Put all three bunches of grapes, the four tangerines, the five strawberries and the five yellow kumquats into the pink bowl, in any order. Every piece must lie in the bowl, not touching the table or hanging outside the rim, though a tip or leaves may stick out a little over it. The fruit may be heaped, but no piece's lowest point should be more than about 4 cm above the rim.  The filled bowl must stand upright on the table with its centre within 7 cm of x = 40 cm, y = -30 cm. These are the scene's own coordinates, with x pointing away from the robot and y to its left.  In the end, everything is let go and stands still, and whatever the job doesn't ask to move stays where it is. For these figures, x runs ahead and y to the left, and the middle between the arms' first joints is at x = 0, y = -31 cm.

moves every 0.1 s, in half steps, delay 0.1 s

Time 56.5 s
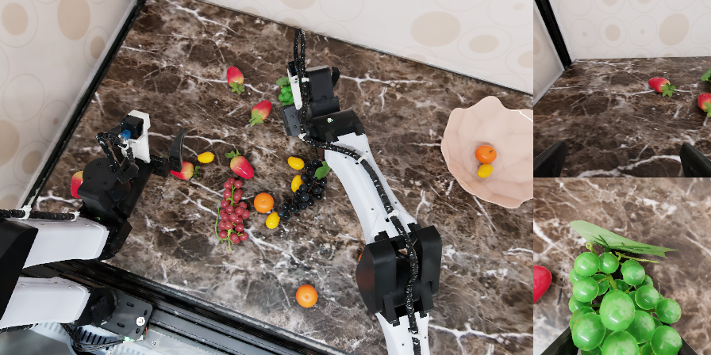C574 R522681343489581558593488535067 L450659323526524594596506472094

R500454479498498499504
R503414465
R507374451
R507338447
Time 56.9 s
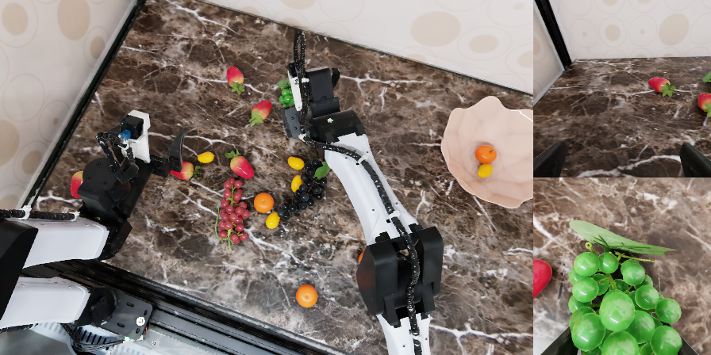C574 R523680339490583554593488535067 L450659323526524594596506472094

R501350466507498504500
R501352469509498505500
R500400475
R500430479
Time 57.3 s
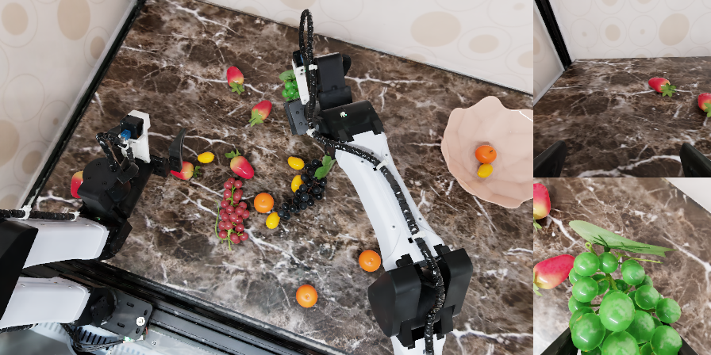C574 R524664335490582556593488535067 L450659323526524594596506472094

R497438489505498503500
R495436493507498504500
R493434496510498503500
R494434499511498504500
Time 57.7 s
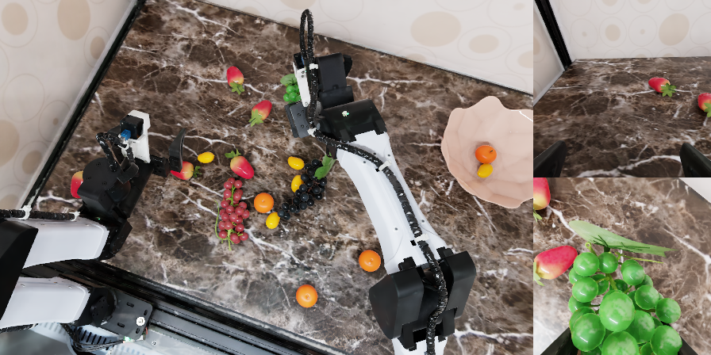C574 R524664333491584553593488536067 L450659323526524594596506472094

R493436501511498504500
R496448503510500503500
R497474501
hold
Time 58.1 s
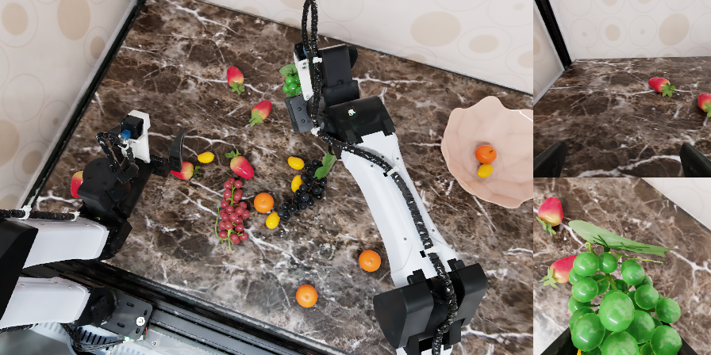C574 R524655334489581558593487535067 L450659323526524594596506472094

R499516497
R501518498
R501518498
R501518498
R501518498
R501516498
R501516498
R500514500
R502514501
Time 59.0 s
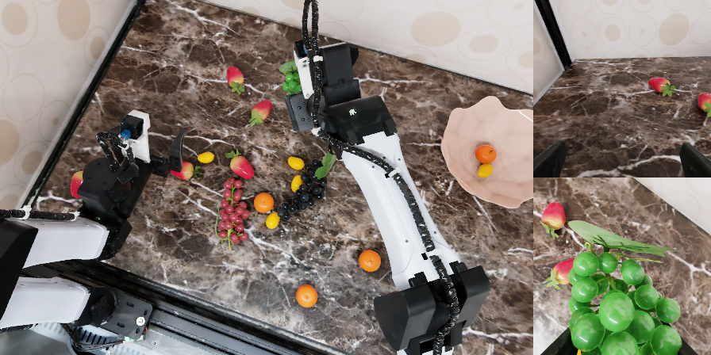C574 R523654333489581558593488535067 L450659323526524594596506472094

R502510501
R502510501
R502510501
R502510501
R502510501
R500510500
R500508500
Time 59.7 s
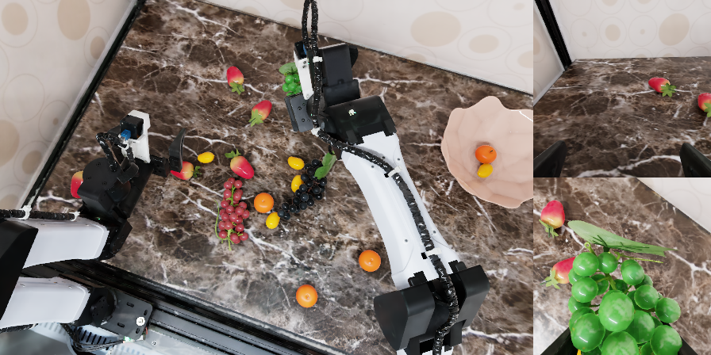C574 R523655333489581558593488535067 L450659323526524594596506472094

hold
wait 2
R517498503499502502500
R564494508498514503500
R631486511498530508500
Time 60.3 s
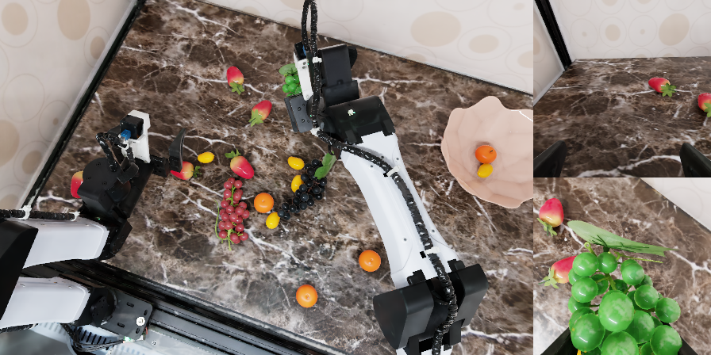C574 R524656333489581557593488535067 L450659323526524594596506472094

R709474506497548514500
R777450496498564520500
R704420494509548516500
R708392476514552519500
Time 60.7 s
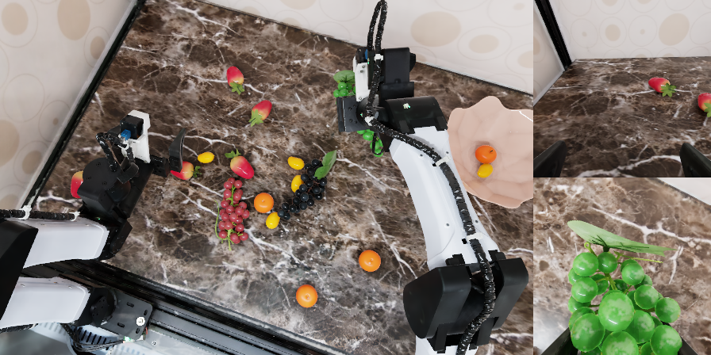C574 R557663334501586551599492511067 L450659323526524594596506472094

R714392445516556520500
R745404412514568524500
R692422426511552517500
R692424414514556517500
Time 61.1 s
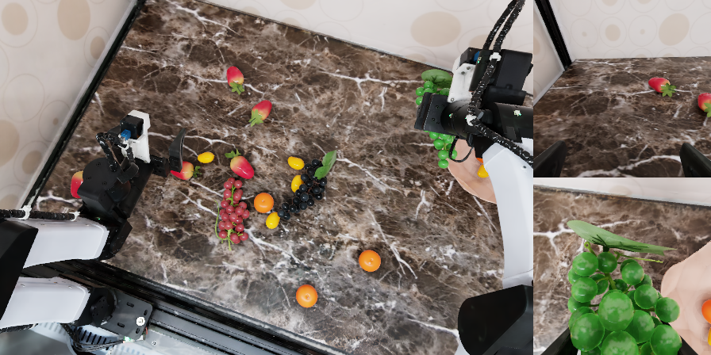C574 R594654326511585551598500478067 L450659323526524594596506472094

R664430401513552518500
R648434385513550518500
R636430390515548515500
R596432418513536510500
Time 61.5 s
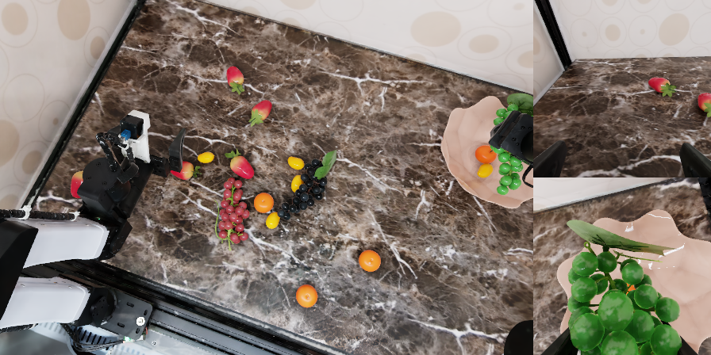C574 R623651311520586547586508450067 L450659323526524594596506472094

R536442460513516505500
R494452490511502504500
R480456498510496503500
R484452500511496501500
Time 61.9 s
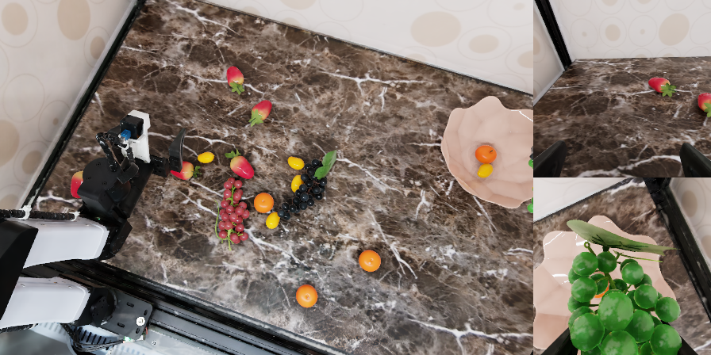C574 R634649303523586545578511439067 L450659323526524594596506472094

R487452499510498499500
R487452499510498499500
R489456499508498498500
R494470499507498499500
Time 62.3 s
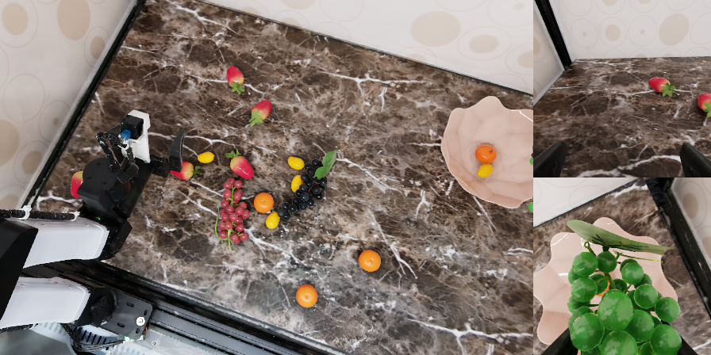C574 R633645304523585548579512440067 L450659323526524594596506472094

R498490499
R500506500
R503510499
R503510499
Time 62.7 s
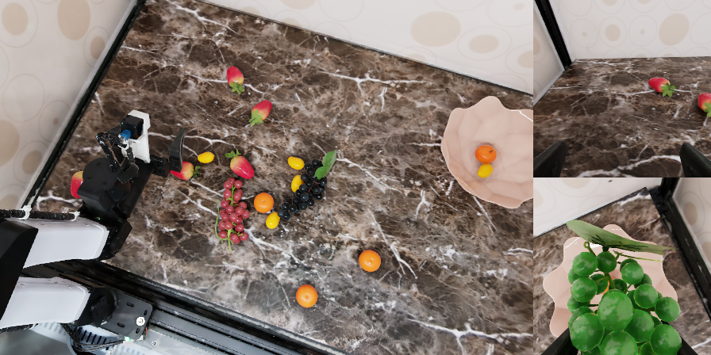C574 R632642304523583550579514441066 L450659323526524594596506472094

R503508499
R503508499
R503506499
R503506502
R502504501
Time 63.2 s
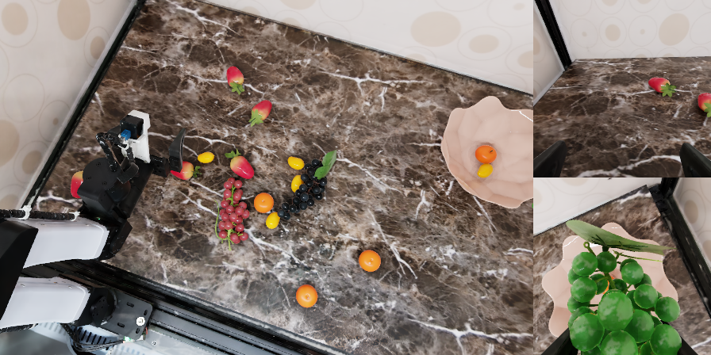C574 R632642303523584550579514441066 L450659323526524594596506472094

R502504501
R502504501
R506526510
R510548519
R512568527
R517582535
R519588536
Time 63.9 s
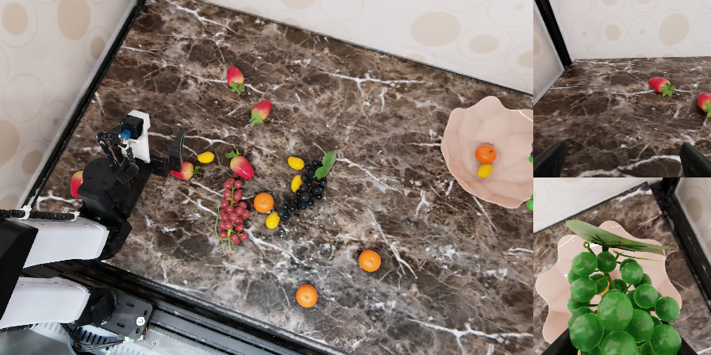C574 R633647305523584549579514441066 L450659323526524594596506472094

R518584537
R517580535
R516578534
R511576529
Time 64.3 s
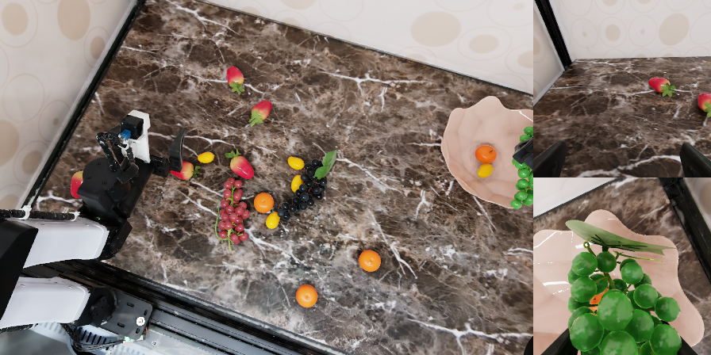C574 R635662309522585548579514440066 L450659323526524594596506472094

R509574525
R507560520
R505552516
R504536514501500498528
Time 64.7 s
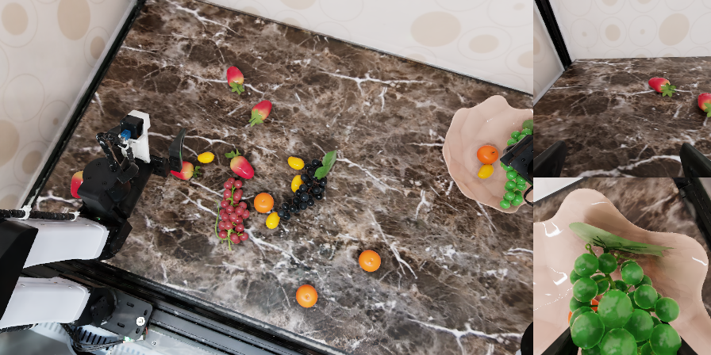C574 R636670310522584549579514440066 L450659323526524594596506472094

R502526513500500500528
R500522509500500500517
R499518506
R499516506
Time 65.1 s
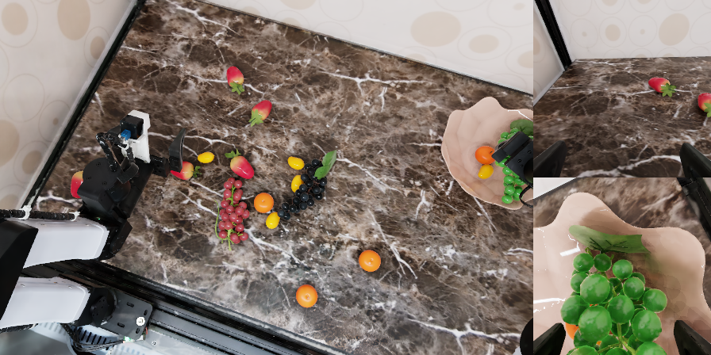C574 R636672311523584550579514441093 L450659323526524594596506472094

R499516506
R495492497
R491466488
R475424470494500503500
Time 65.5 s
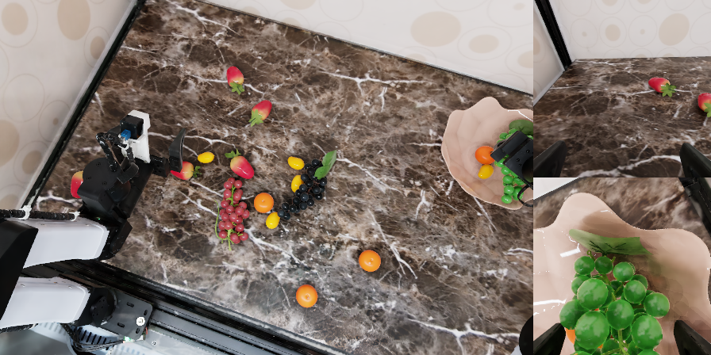C574 R636673312523584550579514441093 L450659323526524594596506472094

R459388454489500503500
R440358444487498502494
R455368461494500499494
R447380455489500499491
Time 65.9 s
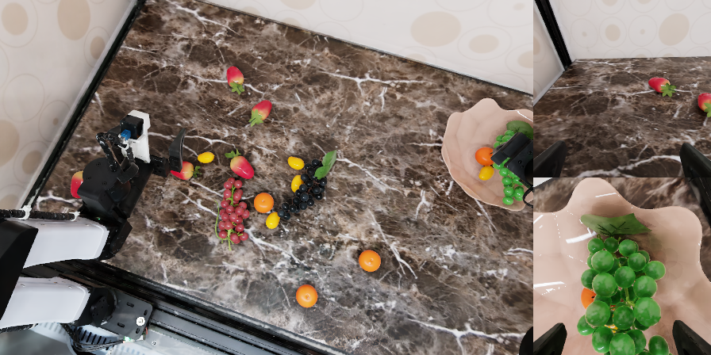C574 R630664307519587545580513441090 L450659323526524594596506472094

R467426461488502500495
R477456462488502500500
R491464470494502499500
R500462479
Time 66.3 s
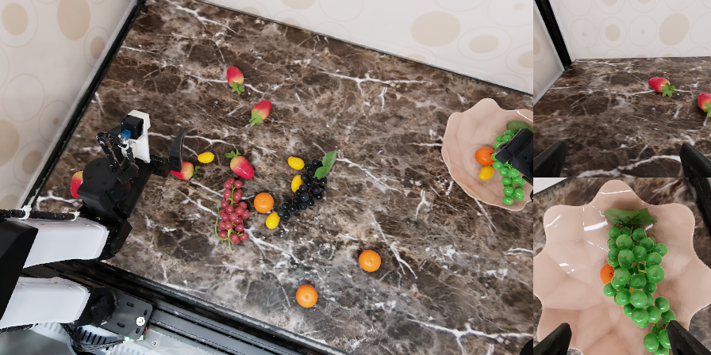C574 R625657304518589541580511441083 L450659323526524594596506472094

R503458483
R503456486
R503458490
R505466496
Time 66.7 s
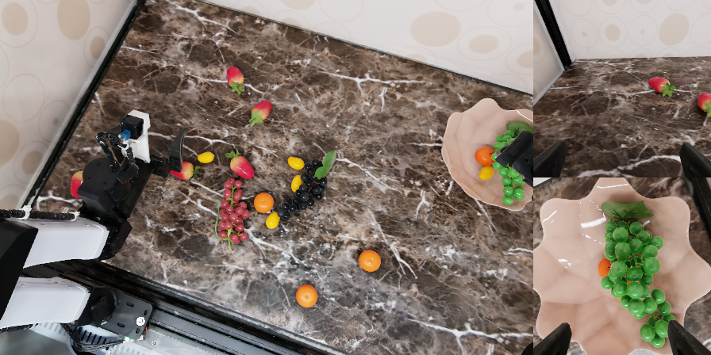C574 R624655302518590540580510441083 L450659323526524594596506472094

R503484499
hold
R500508500
R500508500
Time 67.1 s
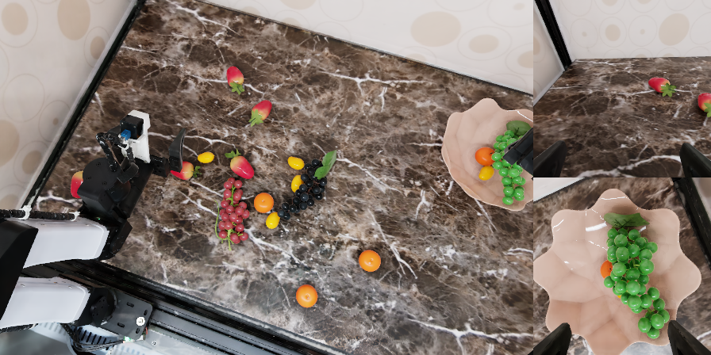C574 R624651302520589542580510440083 L450659323526524594596506472094

R500508500
R500508500
R500508500
R500508500
R500508500
R499508502
R500508500
R488508505499500502500
R455510516496500507500
R405514527493500512500
R343518536489498517500
R293520536484498521500
R262520521479502521500
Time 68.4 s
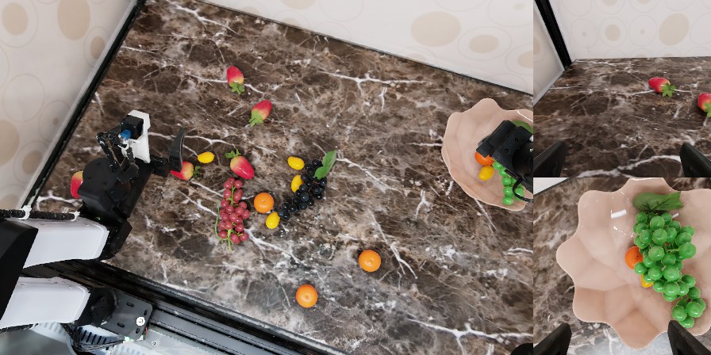C574 R608651306514591540581512443083 L450659323526524594596506472094

R248524497473506519500
R244528468469510515500
R251530438466512508500
R269528413467514502500
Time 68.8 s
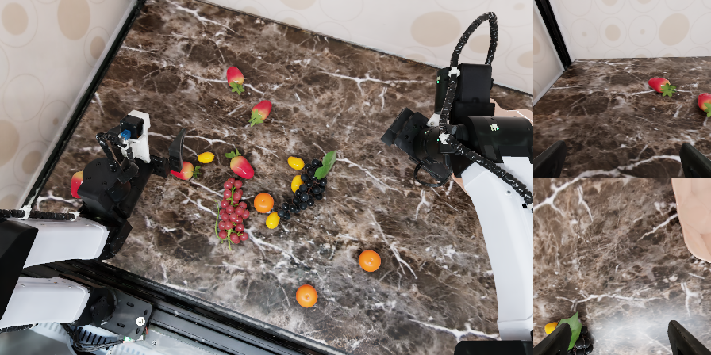C574 R564651308504594533584515448083 L450659323526524594596506472094

R297522399468516496500
R333518394473518492500
R371516399477518487500
R412516410480518487500
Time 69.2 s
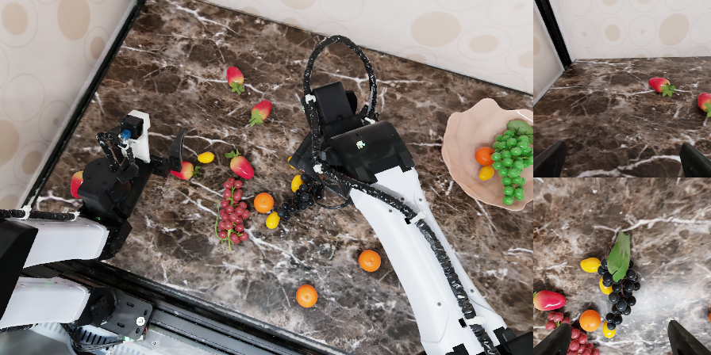C574 R526652295502597522585510448083 L450659323526524594596506472094

R454516438484516487500
R492516466488514489500
R514516483491512488500
R519516490492510489500
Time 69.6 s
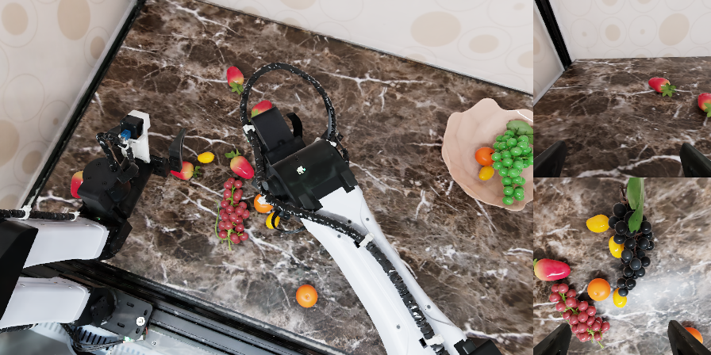C574 R514652286504598518583506444083 L450659323526524594596506472094

R516516493492506489500
R515514494493506492500
R513514493493504492500
R513514493493502492500
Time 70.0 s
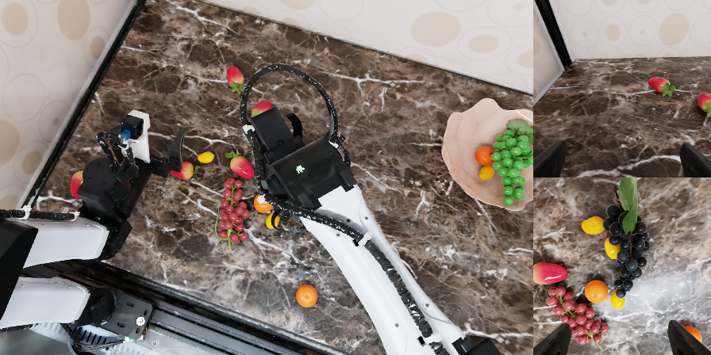C574 R515653286506598517582505442083 L450659323526524594596506472094

R509508496496502495500
R505502498
hold
hold
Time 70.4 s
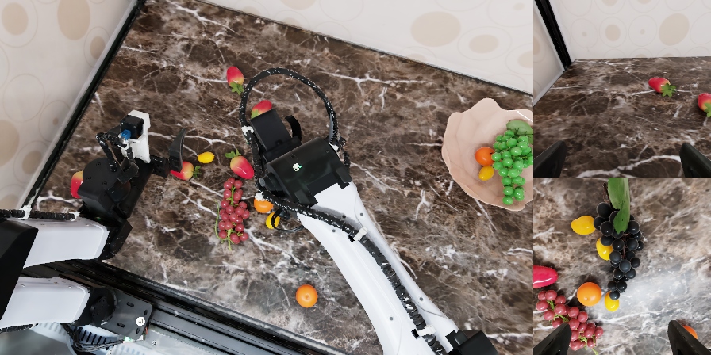C574 R516654285509599514581501442083 L450659323526524594596506472094

hold
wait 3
R503524504501496498495
R505550507501494498495
R507576508501492498500
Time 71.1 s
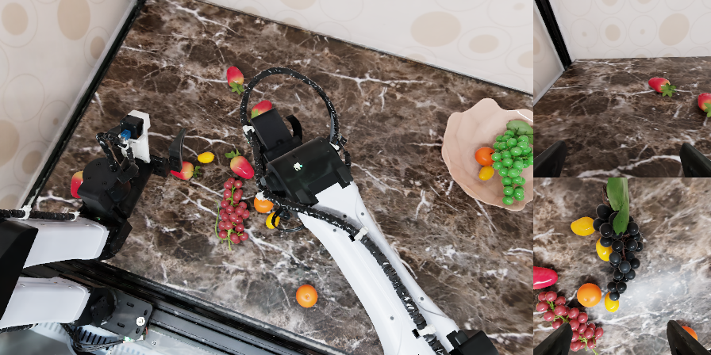C574 R517656285510599514581501441080 L450659323526524594596506472094

R507584513504490500500
R503582520509486500500
R500580525511486501500
R499574527512486502500
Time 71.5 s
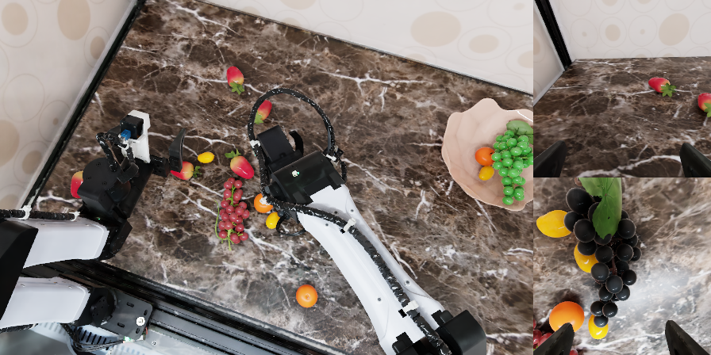C574 R519669284512599512583497444079 L450659323526524594596506472094

R499574527512486502500
R499566522509488500500
R499556518506490501500
R497534514506492501494
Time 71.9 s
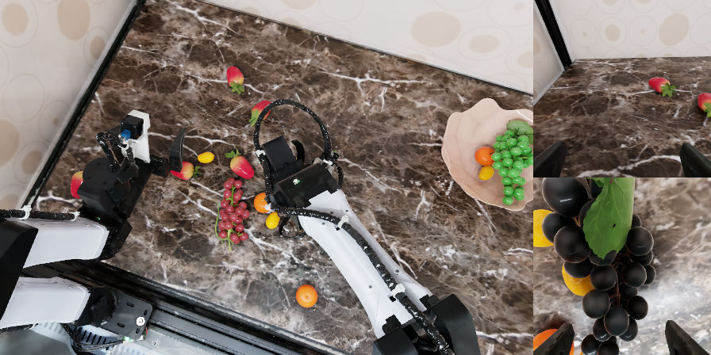C574 R520679286511598516585499447079 L450659323526524594596506472094

R498520508504494500494
R498514503503494499488
R499512502500494500488
R501514498500496500488
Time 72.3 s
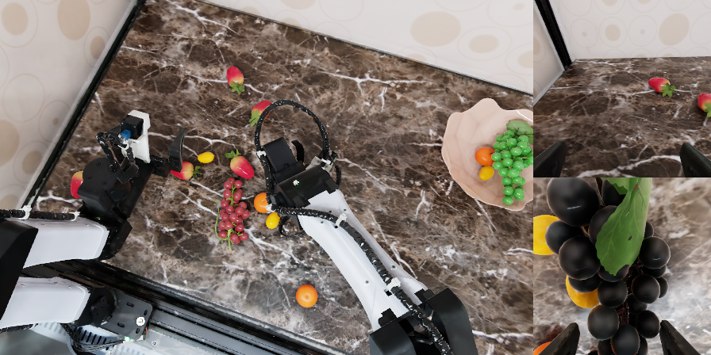C574 R519681288510598518586501449066 L450659323526524594596506472094

R500514496498496499488
R500512496498496499488
R498506499500498500488
R498504499500498500488
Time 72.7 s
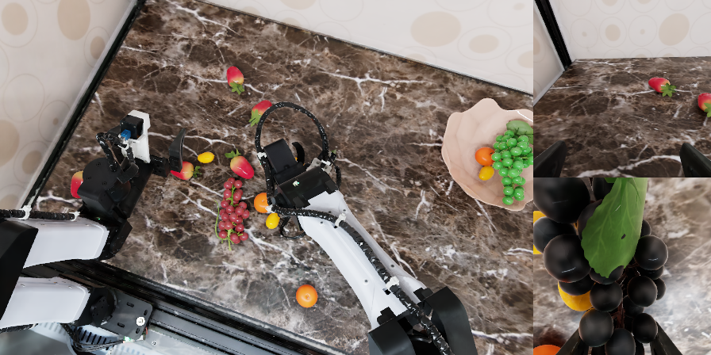C574 R520682288510598518586500450048 L450659323526524594596506472094

R498504499499500502488
R499504497499500502488
R497504496499500502488
R497504496499500502488
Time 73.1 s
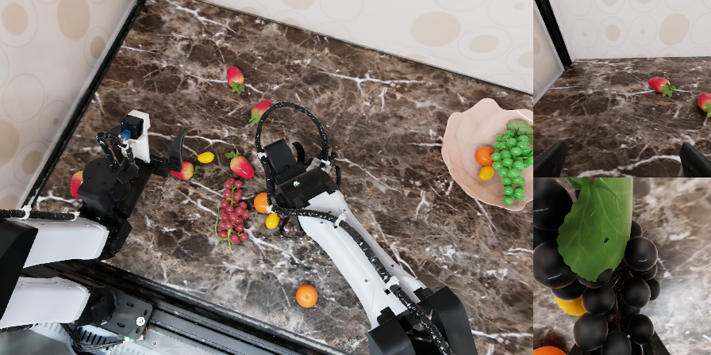C574 R520682288510598518587500450038 L450659323526524594596506472094

R497502496499500502494
R497502496499500502494
R497480494499500502494
R495458493499500502504
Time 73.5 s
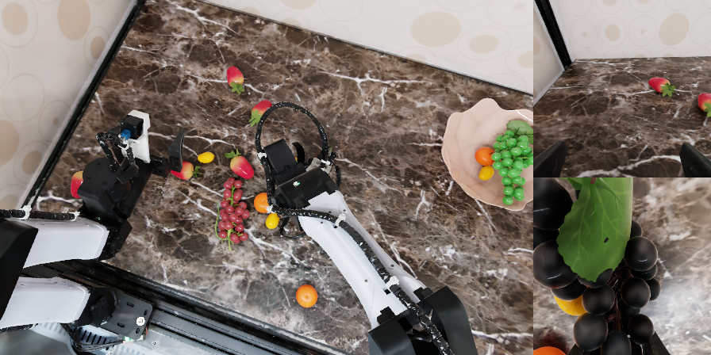C574 R520682288510598518587500450038 L450659323526524594596506472094

R493420487
R492382486
R491348491
R490326490507500504500
R493360484505500503500
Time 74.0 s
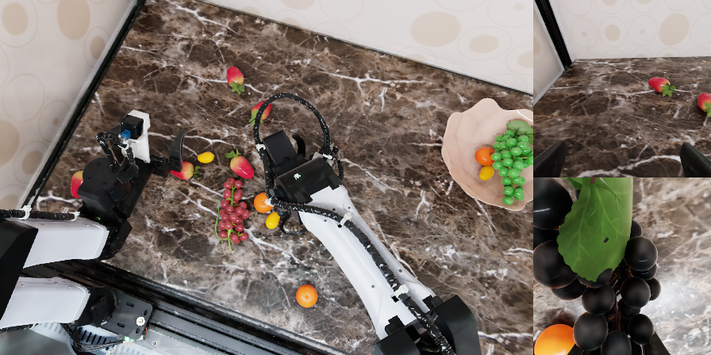C574 R520673288511598516587499450038 L450659323526524594596506472094

R496372475
R500378468
R500396475
R500424479
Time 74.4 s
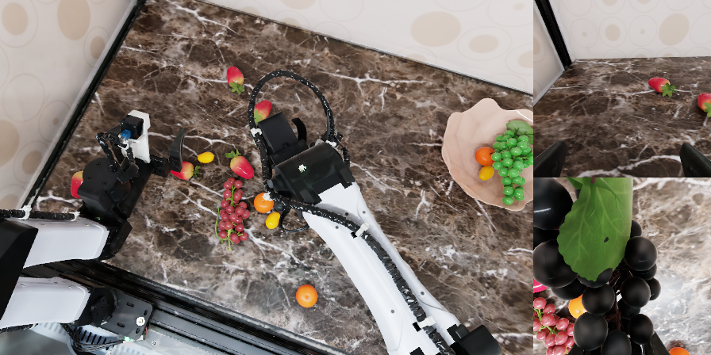C574 R518657287510598518587500451038 L450659323526524594596506472094

R506458476
R504466480
R501464487
R499464490
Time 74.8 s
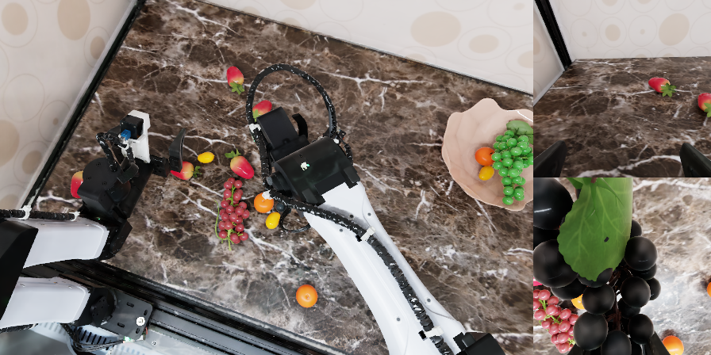C574 R519654286511598516587499451038 L450659323526524594596506472094

R498464495505502503500
R498466499507502504500
R499472502507502504500
R499484502
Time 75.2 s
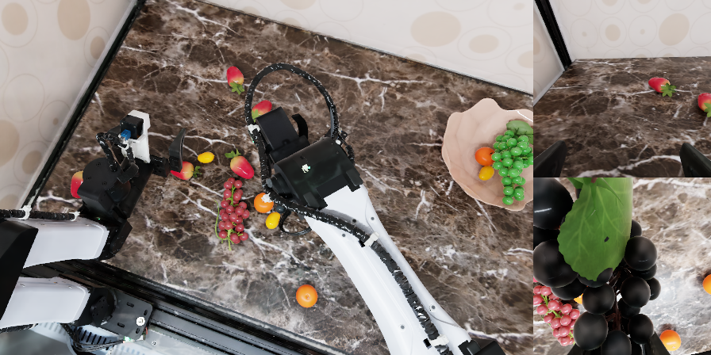C574 R519651285510598517587499450038 L450659323526524594596506472094

hold
R499506502
R499508502
R499506502
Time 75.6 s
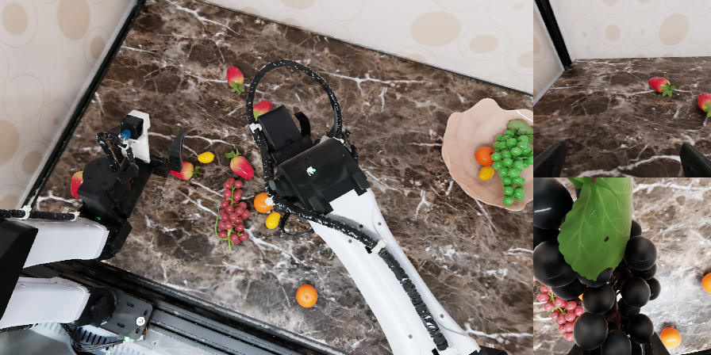C574 R518649285509598518586501450038 L450659323526524594596506472094

R499506502
R499506502
R499506502
R499506502
R499506502
R501506503
R510508510
R534512533502502501500
R574518564503504502500
R623524596507508504500
R672532618509508505500
R703536624513506505500
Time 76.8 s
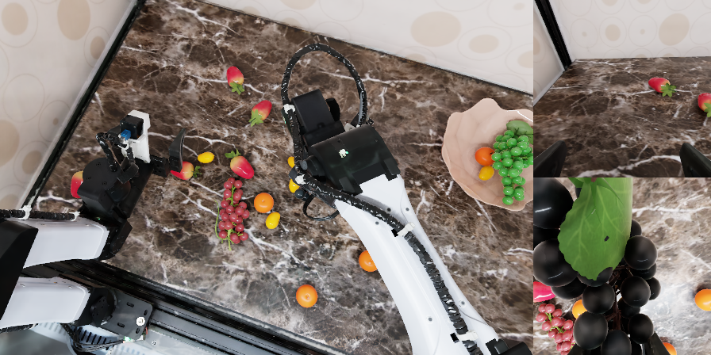C574 R531650293510598520584503445038 L450659323526524594596506472094

R726534616517502503500
R741530601521500500500
R745524581523496496500
R738520561523494495500
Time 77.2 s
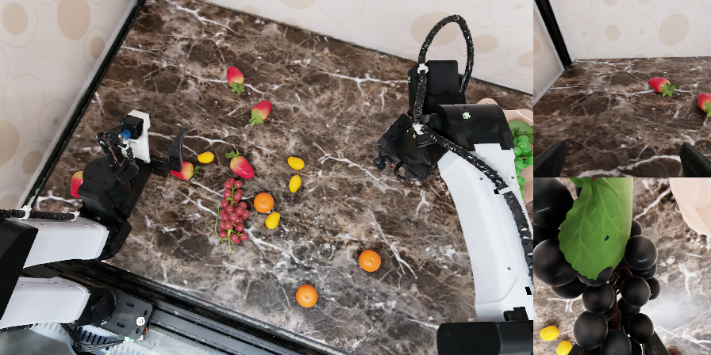C574 R571655308512596524577507437038 L450659323526524594596506472094

R712514542521492491500
R669510529519490490500
R610506524516488493500
R548502524512486495500
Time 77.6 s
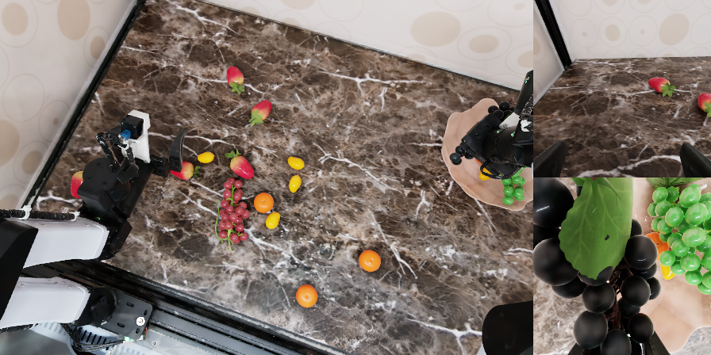C574 R610657310518593531574508433038 L450659323526524594596506472094

R509502525510486499500
R498502524509490500500
R497504521506492501500
R499504518506494501500
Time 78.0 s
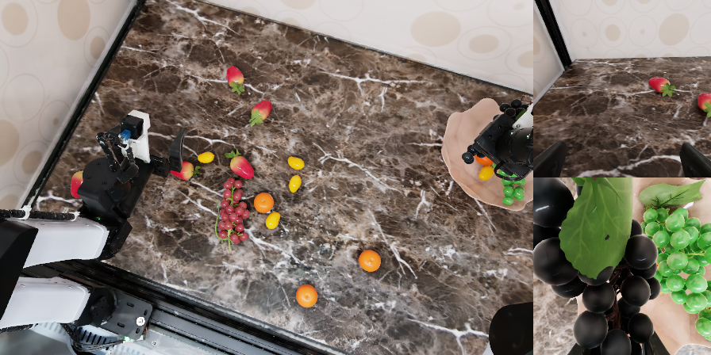C574 R611657312518593533576509436038 L450659323526524594596506472094

R497506517505494503500
R498504515
R501504510
R502500505
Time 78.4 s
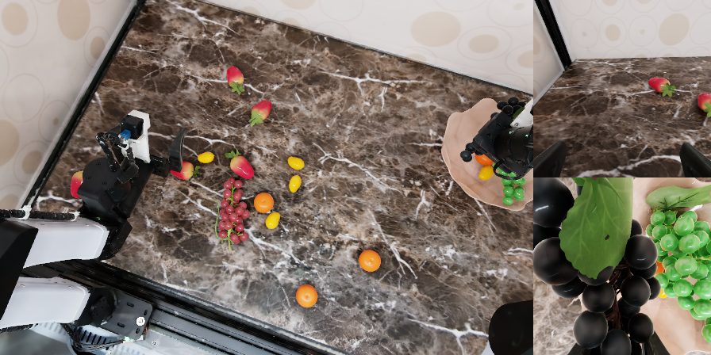C574 R611658313516592535578510438038 L450659323526524594596506472094

R503496504
R503496502
R504496500
R504500497
